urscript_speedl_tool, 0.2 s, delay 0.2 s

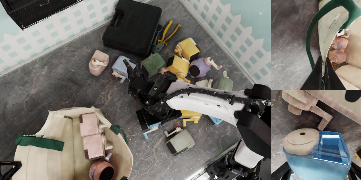R 80 778 170, 2 99 -12, 94 2 35, 94. L -322 626 13, 48 78 40, 85 -52 0, 3. Camera 820, 0 94 35, 100 0 0

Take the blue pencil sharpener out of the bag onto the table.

speedl(in_tool([-0.004, 0.000, -0.115, -0.01, 0.07, -0.01]), a=5) # right
rq_move(0) # right
speedl(in_tool([0.000, 0.000, 0.000, 0.00, 0.00, 0.00]), a=5) # left
rq_move(255) # left
